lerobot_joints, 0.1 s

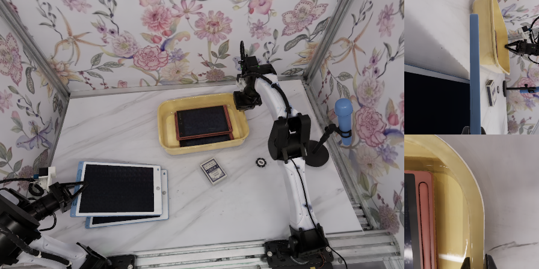R joints 8 149 146 -74 -6 3, 539 -213 68, 21 13 -97, 9 -99 -11, 8. L joints 52 100 47 -64 69 42, 244 362 108, 63 -71 -30, 1 -39 92, 5. Camera -84 -14 847, 55 -3 -84, -8 -100 -2
{"right_j1.pos": 8.4, "right_j2.pos": 149.2, "right_j3.pos": 145.9, "right_j4.pos": -73.5, "right_j5.pos": -6.1, "right_j6.pos": 3.2, "right_grip.pos": 9, "left_j1.pos": 51.8, "left_j2.pos": 99.6, "left_j3.pos": 47.0, "left_j4.pos": -64.4, "left_j5.pos": 69.0, "left_j6.pos": 41.9, "left_grip.pos": 6}

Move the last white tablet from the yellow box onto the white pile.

{"right_j1.pos": 8.7, "right_j2.pos": 149.5, "right_j3.pos": 144.1, "right_j4.pos": -73.0, "right_j5.pos": -6.6, "right_j6.pos": 2.1, "right_grip.pos": 0, "left_j1.pos": 52.4, "left_j2.pos": 100.7, "left_j3.pos": 46.1, "left_j4.pos": -66.1, "left_j5.pos": 69.4, "left_j6.pos": 45.2, "left_grip.pos": 0}
